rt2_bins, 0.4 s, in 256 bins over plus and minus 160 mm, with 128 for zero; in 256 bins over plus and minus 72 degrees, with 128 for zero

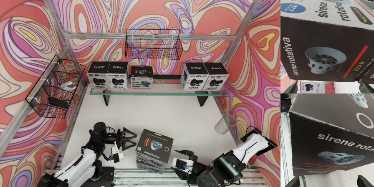R 38 -112 183, 46 73 -51, 88 -30 38, 73. L 126 92 184, -4 -100 -4, -13 4 -99, 77. Camera -155 54 881, 66 2 -75, 3 -100 0

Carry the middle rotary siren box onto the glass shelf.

0 128 128 128 128 128 128 53 128 128 128 128 128 128 40
